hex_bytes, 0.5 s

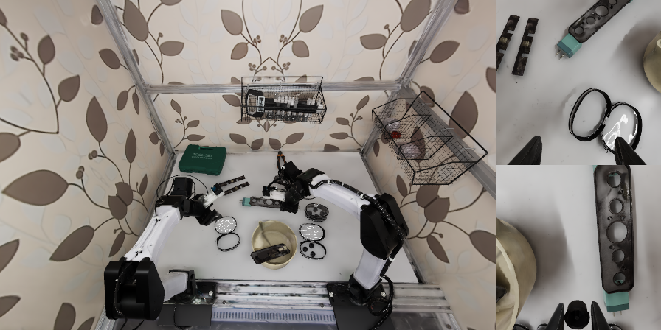R 117 775 445, -27 95 12, 26 -5 96, 20. L -165 738 415, 49 80 36, 60 -1 -80, 62. Camera 887, -3 75 66, 100 4 0

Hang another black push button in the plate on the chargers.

A2D95C93F83F7CE837D2E80080080080080080052F
